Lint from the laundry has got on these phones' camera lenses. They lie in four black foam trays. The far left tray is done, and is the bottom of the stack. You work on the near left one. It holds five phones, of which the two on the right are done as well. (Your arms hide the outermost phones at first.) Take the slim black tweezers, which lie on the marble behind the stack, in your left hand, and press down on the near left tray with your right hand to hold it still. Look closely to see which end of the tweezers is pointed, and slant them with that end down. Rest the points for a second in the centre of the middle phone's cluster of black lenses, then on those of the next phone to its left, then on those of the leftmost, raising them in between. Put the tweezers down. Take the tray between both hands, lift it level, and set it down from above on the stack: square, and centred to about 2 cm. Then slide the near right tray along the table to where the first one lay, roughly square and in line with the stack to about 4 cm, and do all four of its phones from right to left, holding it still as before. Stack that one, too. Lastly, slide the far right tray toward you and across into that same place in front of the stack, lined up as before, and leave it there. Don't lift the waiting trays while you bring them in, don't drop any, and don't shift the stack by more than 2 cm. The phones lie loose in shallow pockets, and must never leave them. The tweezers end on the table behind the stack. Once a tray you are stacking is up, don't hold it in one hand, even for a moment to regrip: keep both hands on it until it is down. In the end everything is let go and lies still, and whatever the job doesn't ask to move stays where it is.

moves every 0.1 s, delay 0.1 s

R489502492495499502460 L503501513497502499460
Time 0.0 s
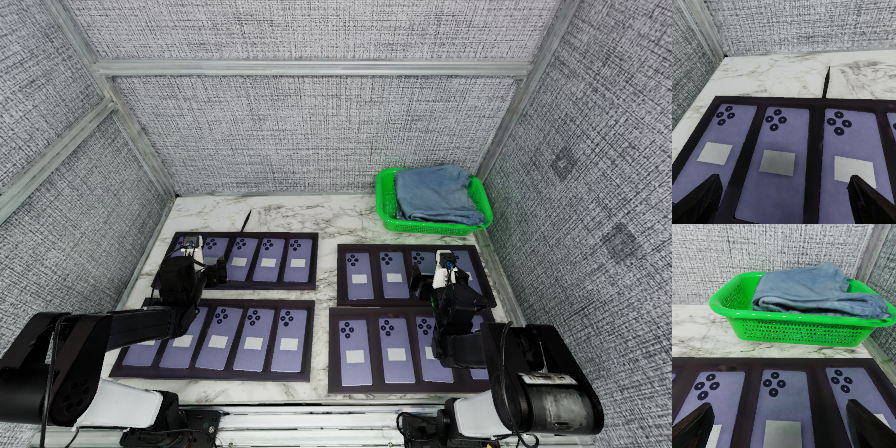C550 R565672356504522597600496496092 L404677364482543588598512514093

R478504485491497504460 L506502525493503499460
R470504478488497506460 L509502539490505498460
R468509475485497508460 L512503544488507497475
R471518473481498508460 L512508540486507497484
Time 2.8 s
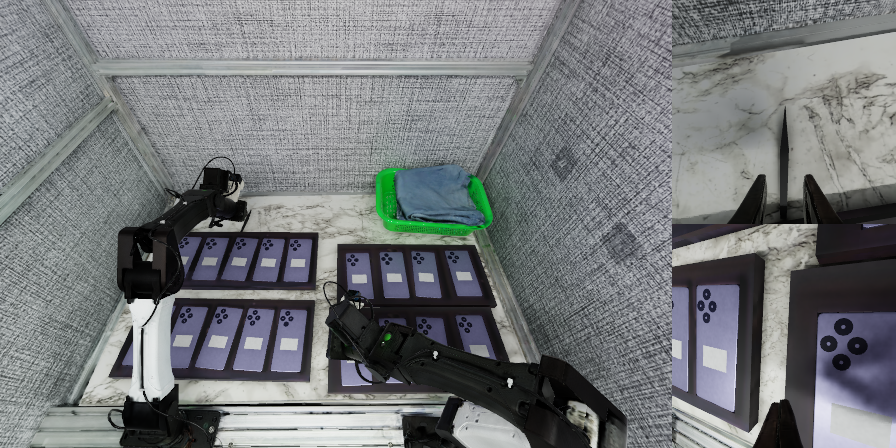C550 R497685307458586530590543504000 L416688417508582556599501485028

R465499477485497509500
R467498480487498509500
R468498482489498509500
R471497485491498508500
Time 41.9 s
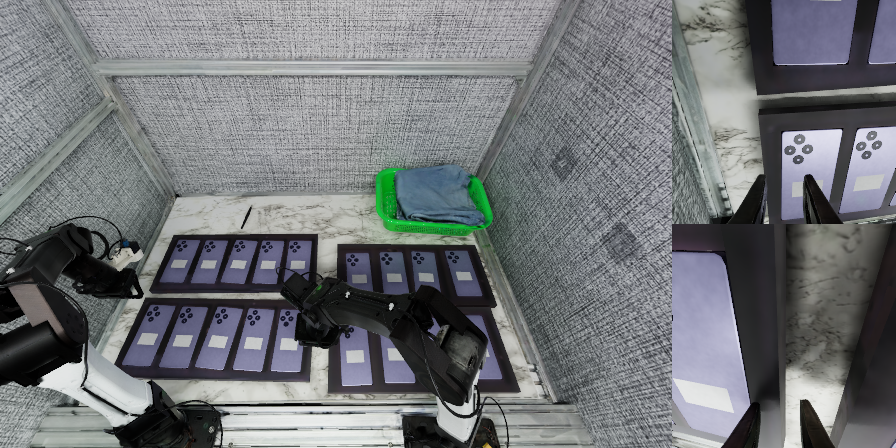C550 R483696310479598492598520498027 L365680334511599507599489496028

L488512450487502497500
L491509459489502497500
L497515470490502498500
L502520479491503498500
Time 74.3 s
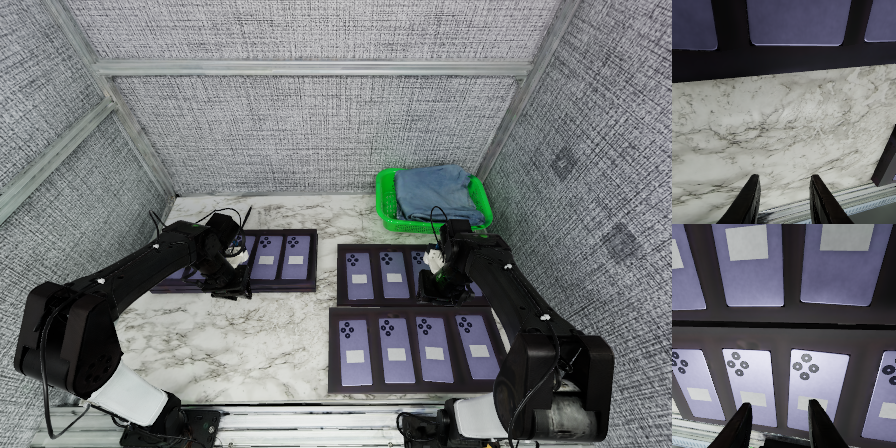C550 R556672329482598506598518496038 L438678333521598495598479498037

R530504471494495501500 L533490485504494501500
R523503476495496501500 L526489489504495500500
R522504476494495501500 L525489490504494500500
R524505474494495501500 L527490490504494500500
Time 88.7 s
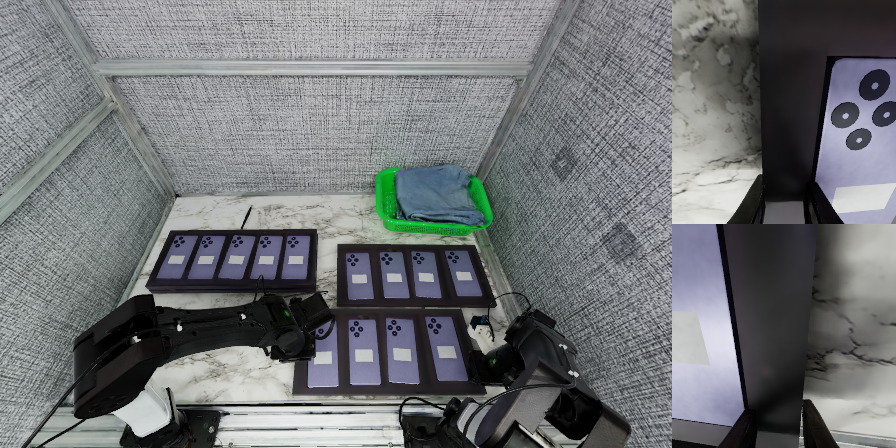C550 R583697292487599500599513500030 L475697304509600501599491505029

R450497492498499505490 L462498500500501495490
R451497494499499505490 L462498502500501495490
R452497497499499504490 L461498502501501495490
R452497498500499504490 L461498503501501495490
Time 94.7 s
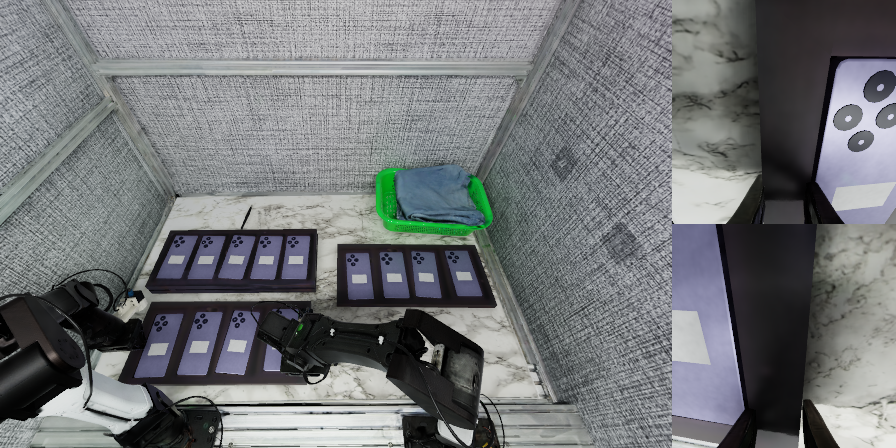C550 R477698296483599503599517501031 L370698308511599499599489505029

R497497496499495510500 L499496514511501489500
R497498496498495512500 L499497515511501487500
R498498497497496513500 L499497515511501486500
R498498498497496514500 L499497515511501486500
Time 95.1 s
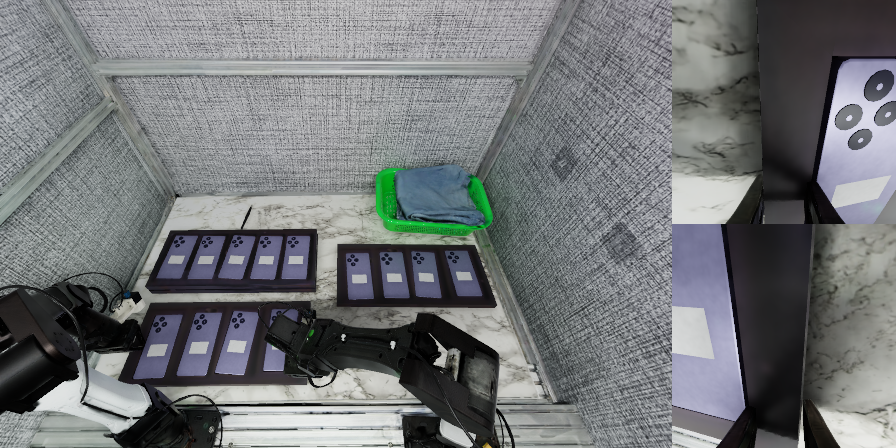C550 R478698296474596505597526501029 L370698307519598498598481505030

R496499497497495510500 L501497514511500489500
R496499496498495506514 L503497514511500492500
R496498496498494503500 L503498514511500494507
R497498496498495502495 L503498514511500495500
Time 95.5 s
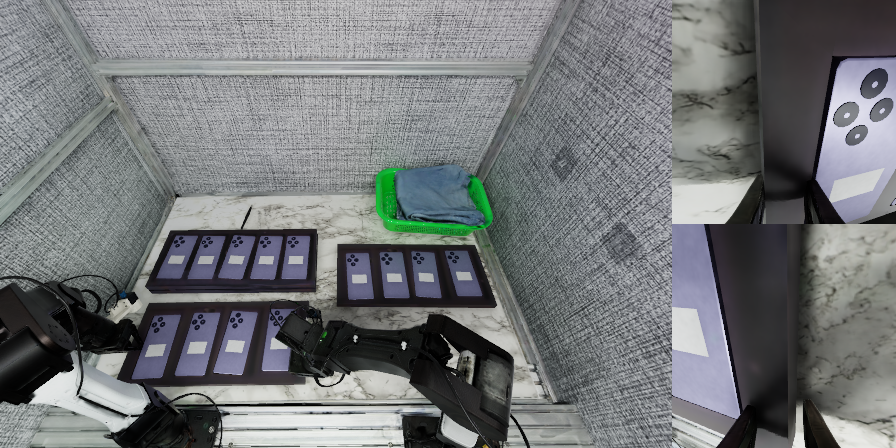C550 R478698297466594505594534500035 L369698307525597497597475506030

R499497496498495501495 L502498513510500496514
R500496497498495500500 L500497513510500497500
R504495497498495498509 L499495512509500500500
R506493497498496497506 L499493512508501502495
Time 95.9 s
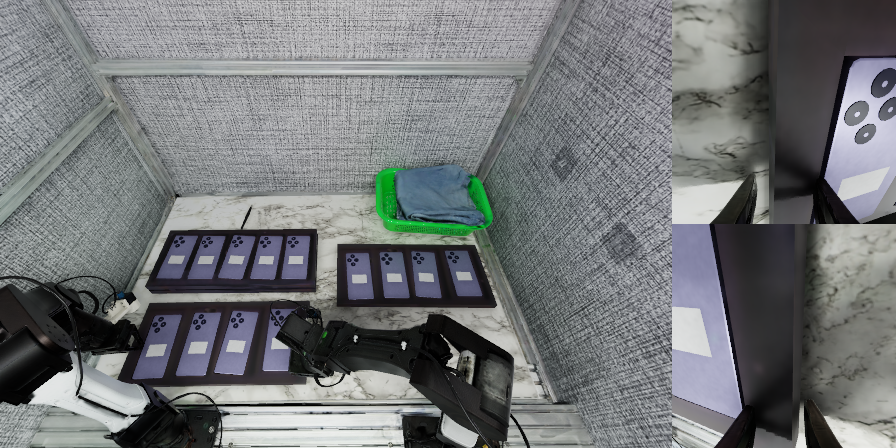C550 R478698297466594504594534500034 L368698307526597499597475506042

R505489498499496497500 L499491511507501502495
R503486498499496497500 L498490511507501503500
R500486499499496498500 L498490510507500503500
R497487500500496500500 L498491511507500502500
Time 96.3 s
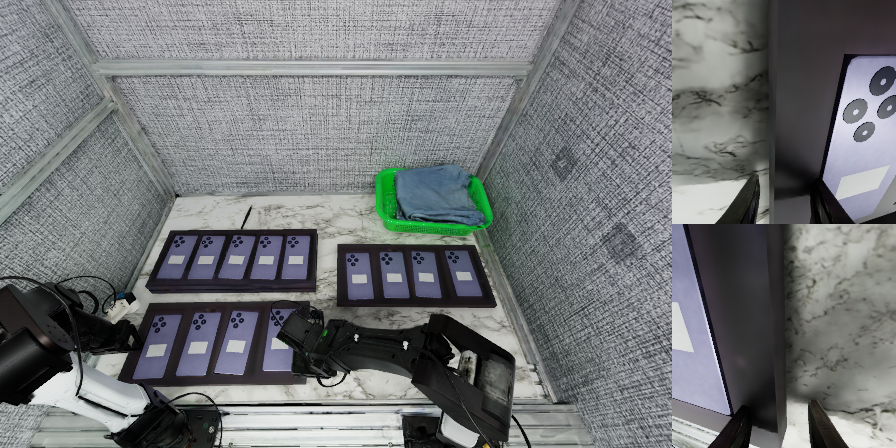C550 R480698296470595502595530499038 L368698307525597498597475506038

R497489500500496501500 L498492511507500502500
R497490500500496501500 L499492511507500501500
R497490500501496501500 L498492511507500502500
R496490501501496501500 L499493511507500501500
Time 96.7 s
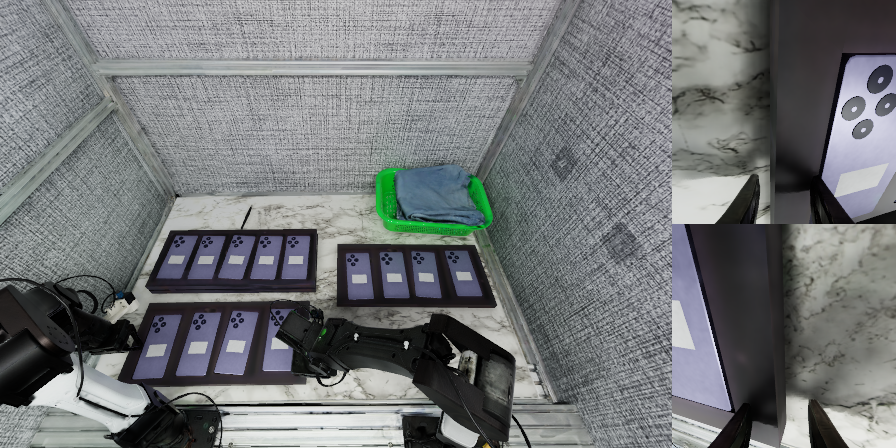C550 R480697296471596502596529499038 L368697307524597499597476505038

R496490501501496502500 L499495510506500501500
R496493501500497502500 L500498508505500500500
R499498500 L499500506503500500500
L499500504
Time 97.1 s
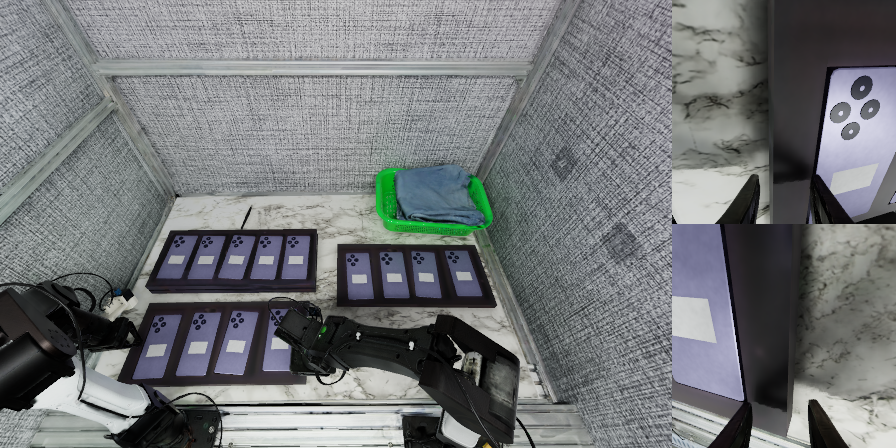C550 R479695296470595503595530502038 L368696309524597503597476505038

L499500502
hold
hold
hold
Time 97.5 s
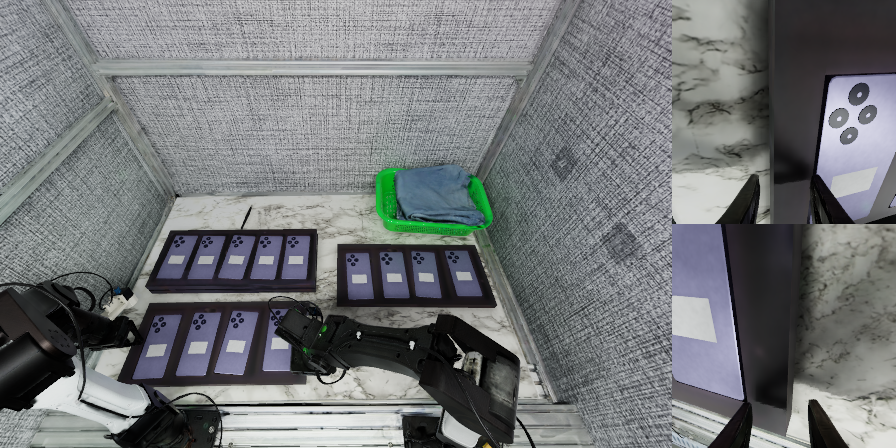C550 R480695296470595502595530503038 L367696310523597505597476505038

hold
R500500500 L500487499
R500498500 L500473499
R500498500 L500459499
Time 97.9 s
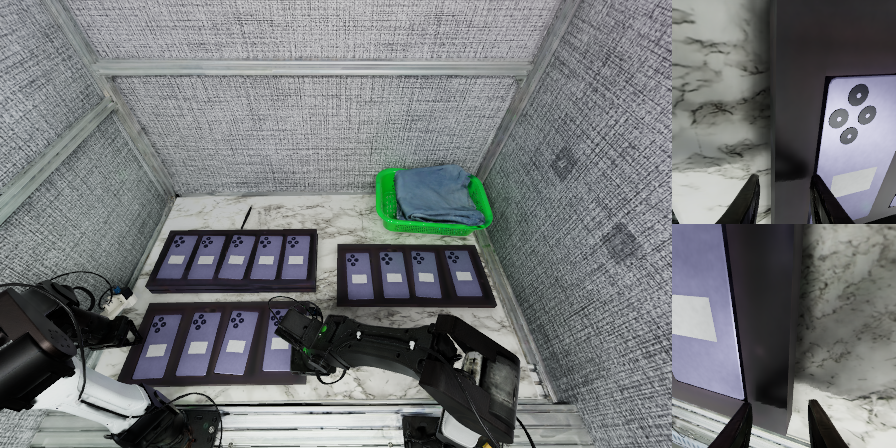C550 R480695296470595502595530503038 L367694310523597505597477504038

R500497500 L504454497
R500496500 L509464493497500496500
R499495500 L518475503497501495490
R499495500 L524483514498501495490
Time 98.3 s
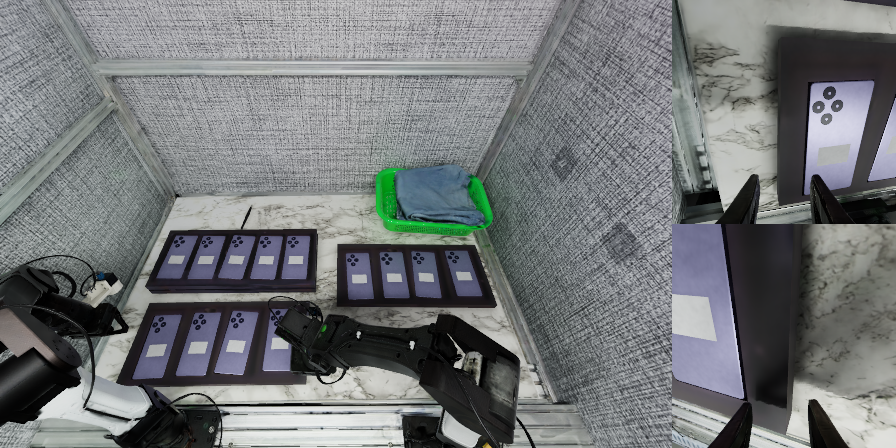C550 R480695296470595501595530503038 L364681313518598509598481503036

R499495500 L526484526501501497495
R500495500 L524489532503499498500
R500494500 L522494535504497499500
R499494500501501502500 L521498537505496499500
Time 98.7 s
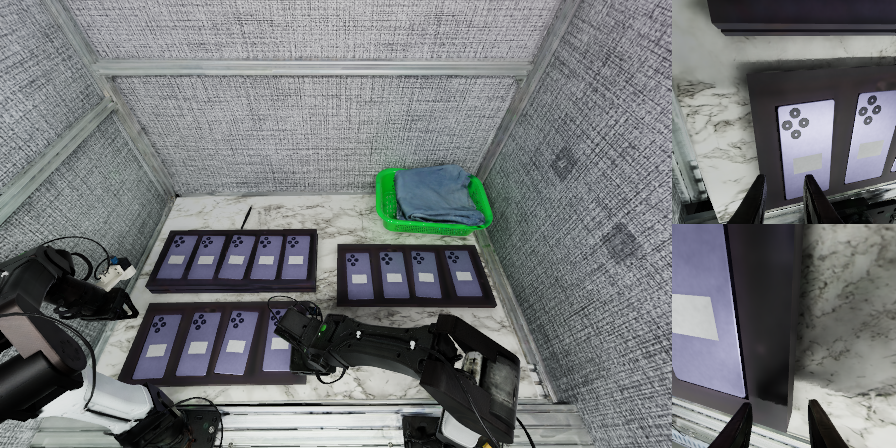C550 R480694296470595501595530503038 L372676322520597510598480497029

R499493500 L513500530504495500500
R499494501501501503500 L510501532504495500500
R499496500501501503500 L510503536505495501500
R499498500500501503500 L513504542505496501500
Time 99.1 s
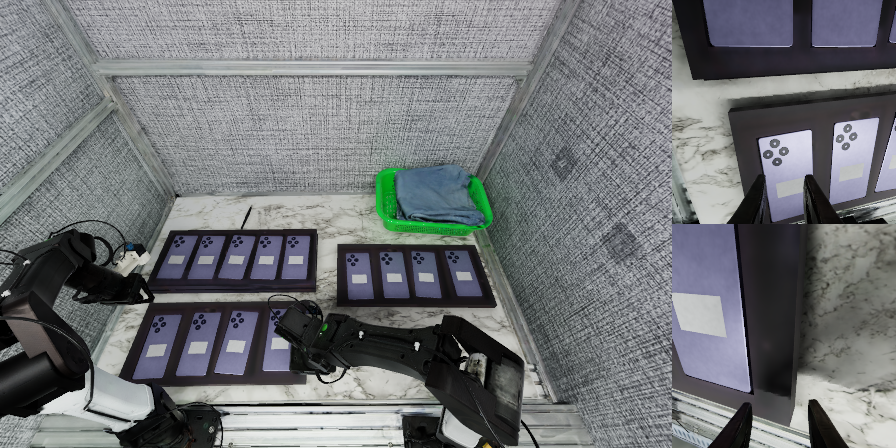C550 R479693296469595502595531503038 L378674332519597515598482495029

R500499500500501503500 L511507534504497500500
R501501499500501503461 L509507535504496500500
R502502499500501503461 L509507537504496500500
R502502499500502503484 L512506544505497501500
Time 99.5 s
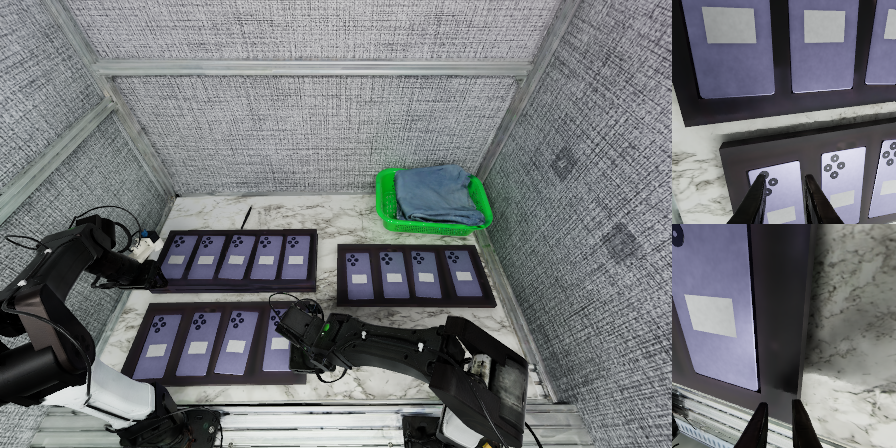C550 R479692297466594502594534503008 L383674342518596520598483494029

R501501500500501503500 L510507536504497501500
R499500501500501503500 L509507536504497501500
R498499501500501503500 L509507537504496501500
R499500500500501504500 L511507544506497502500
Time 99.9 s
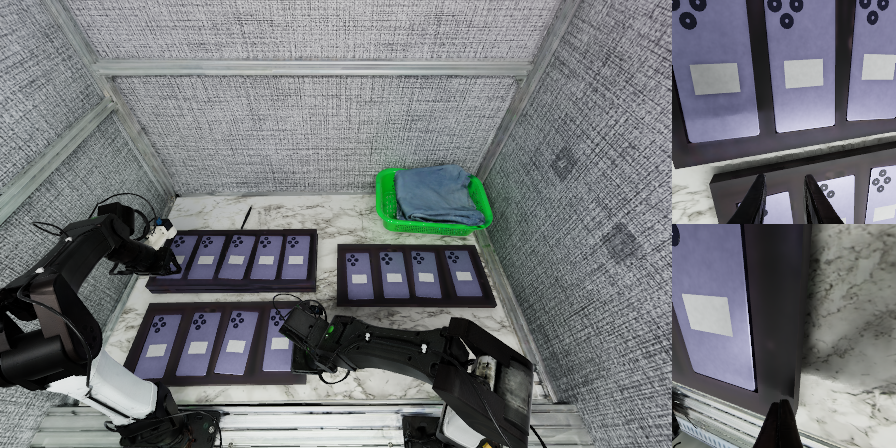C550 R479692296464593503593536502000 L388674353517595525598484492029

R500500500500501503500 L509508536504497502500
R500500500501501503500 L508508536504497502500
R498499501501501503500 L506508539504496503500
R498500501501501503500 L508509545506496503500
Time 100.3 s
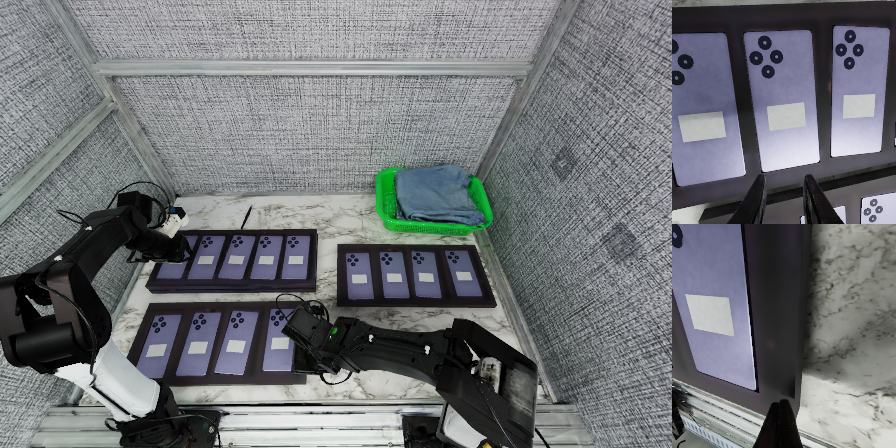C550 R479692296461592503592539501000 L394674364517594530598485489029

L506509536504497503500
R499500500500500503500 L506510536504497503500
R499500500500500503500 L505509539505496504500
R499500500500500504500 L508509546506496504500
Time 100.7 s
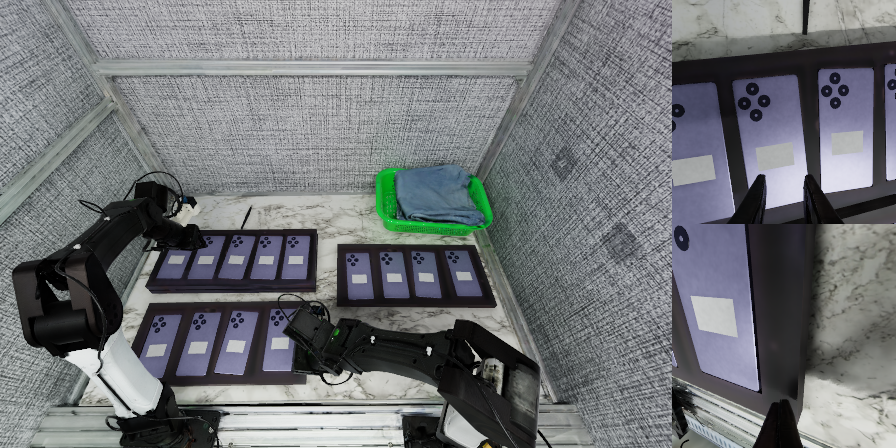C550 R479692296459591504591541501000 L398674374517592535598487488029

L506510536504497504500
R498500501501500503500 L506510537505497504500
R498499501501501503500 L506510539505496504500
R499500501500501503500 L508510546506496504500
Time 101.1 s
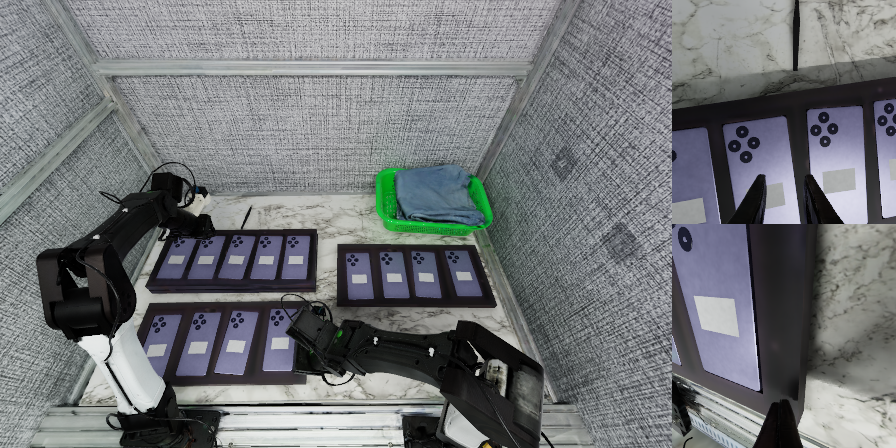C550 R478692296456590504590544501000 L403674385515590540598489486029

L505511538505496504500
R499500501500500503500 L507513537505497504500
R499500500501500503500 L506515538505497504500
R500500499501500503500 L508517547506497504500
